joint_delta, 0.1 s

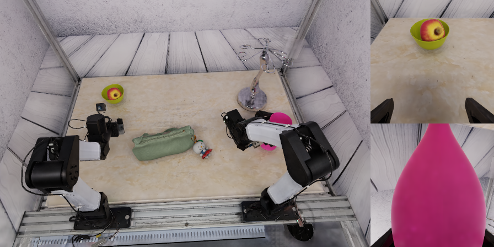R joints 22 89 43 -38 84 -97, 283 -370 172, 38 -92 -11, 93 38 -1, 79. L joints 1 91 26 35 -5 0, 394 326 86, 87 10 -48, 9 -99 -6, 86. Camera -186 -5 892, 56 -1 -83, -4 -100 -2

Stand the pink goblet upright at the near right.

R499532474551497502459
